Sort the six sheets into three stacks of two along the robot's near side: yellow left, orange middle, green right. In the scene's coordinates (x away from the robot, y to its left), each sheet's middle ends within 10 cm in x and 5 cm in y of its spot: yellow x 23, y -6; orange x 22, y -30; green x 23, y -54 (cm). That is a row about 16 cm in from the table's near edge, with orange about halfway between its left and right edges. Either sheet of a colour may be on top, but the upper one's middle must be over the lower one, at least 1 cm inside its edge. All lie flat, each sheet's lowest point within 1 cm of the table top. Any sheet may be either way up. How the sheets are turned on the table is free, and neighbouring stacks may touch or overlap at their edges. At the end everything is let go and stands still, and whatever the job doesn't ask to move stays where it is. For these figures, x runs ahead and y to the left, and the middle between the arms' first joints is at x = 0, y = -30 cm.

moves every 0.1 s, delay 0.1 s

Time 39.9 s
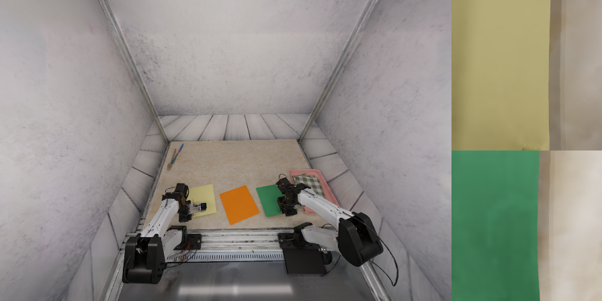C548 R580714312504600502514501401008 L453718315518598496513494401008

R497509504504501501493 L504503502
R497509505504501501493 L503503503
R497507505504500501493 L503500504
R497504506503500501525 L503498505502500498525
R497502506503500501525 L503497504502500498525
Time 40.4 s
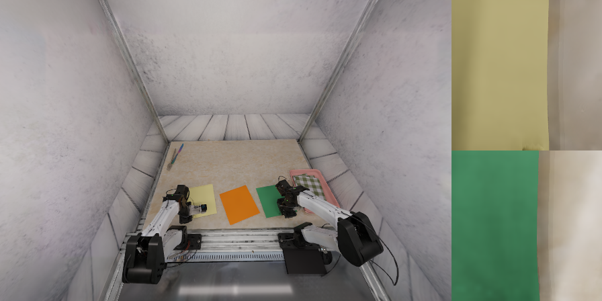C548 R580717312504600502514502401011 L454720315518598496513494401011

R497502506503500501518 L503497503501500498518
R497502505 L503496503
R498502505 L503496503
R498501503 L503496503
R499501502 L503496503
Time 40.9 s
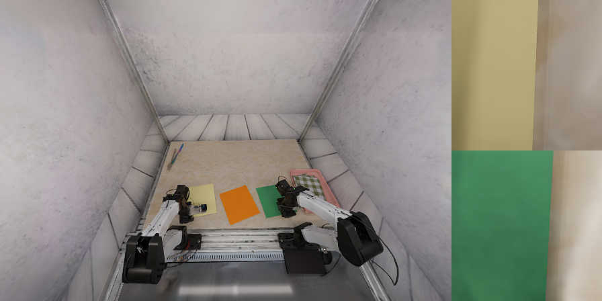C548 R580717313503600504514504401032 L454720315519598497513494401032

L502496503
L501496503
L500497503
hold
hold
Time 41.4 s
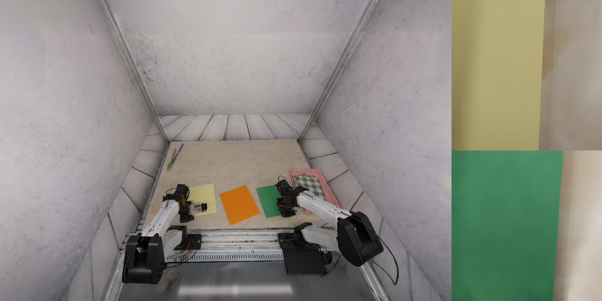C548 R579717313503600505514505401032 L455719316520598498513495401032

hold
hold
R502490500500502500500 L498491500500498501500
R503480501500504500500 L497481501500496500500
R508469503500511500500 L493471504500489500500
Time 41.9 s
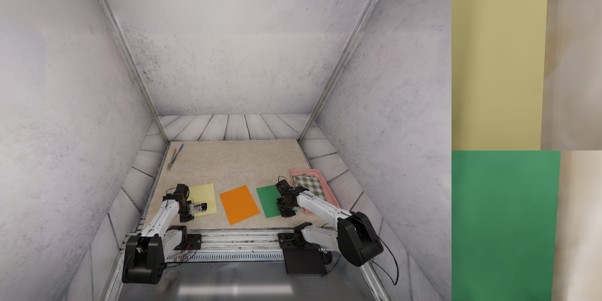C548 R580716313503600505513504401032 L455717317520598499513496401032

R512462507500517500500 L488468504499483500500
R519462506499522500500 L483469504497479500500
R524465504497523499500 L480472503496478500500
R527469503497523499500 L478476505496478500500
R529472505497522500500 L476479507496478500500
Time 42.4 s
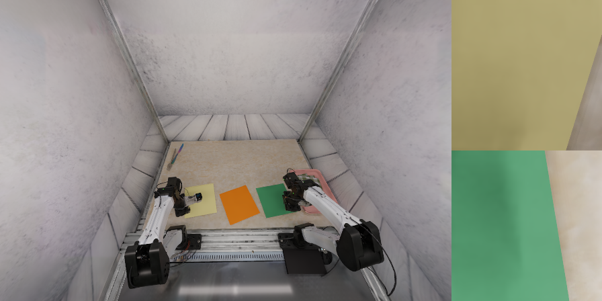C548 R586703319504600506486507401032 L447703323520598506538498407032

R524480503497516500500 L480487506496484500500
R518486502497510500500 L484493504496490500500
R511491500498504500500 L489498501497494500500
R509492502 L491498501498496500500
R509492503499501500500 L492497502499497501500
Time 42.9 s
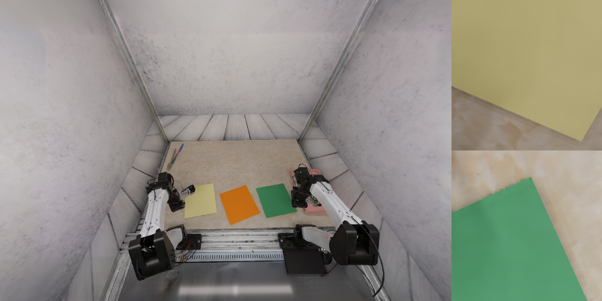C548 R593699321505600504470505405032 L441699326520598507552496415032

R509492504499501500500 L492497502
R509492505 L491498502499498501500
R508493504500500500500 L493499501
R505494503 L495500500
R503494502 L497500499
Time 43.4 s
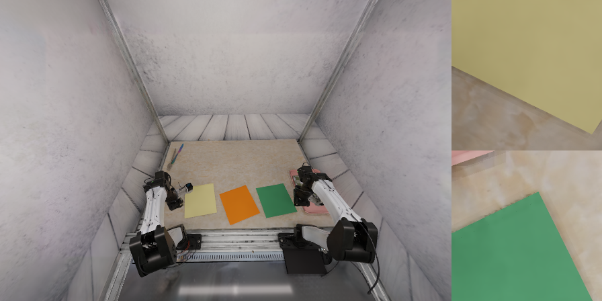C548 R595698322505600503467504406032 L439698328519598508555496416032

R502494501 L497501499
R502494501 L498501499
R502495502 L498501499
R501496502 L498501499
R501498500 L498500499
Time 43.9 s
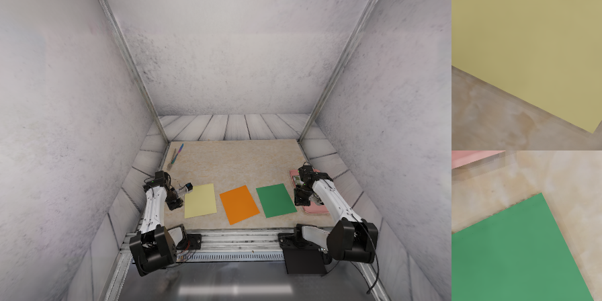C548 R596697323505600503468505405032 L439698328519598507554496416032

L498500499
hold
hold
hold
hold
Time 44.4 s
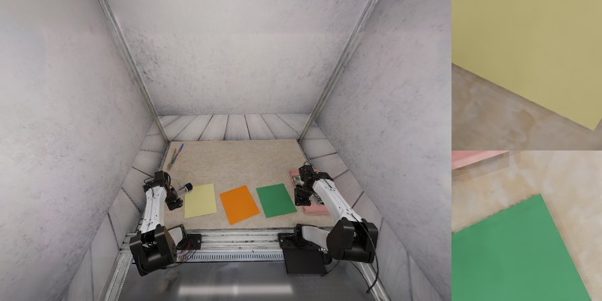C548 R596697322505600503469504405032 L438698327519598507554496416032

hold
hold
hold
hold
hold
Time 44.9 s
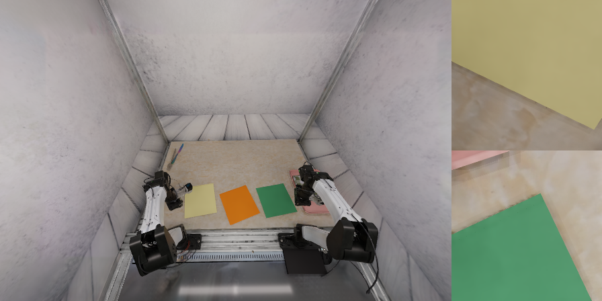C548 R596697322505600503469504405032 L438698327519598507554496416032

hold
hold
hold
hold
hold
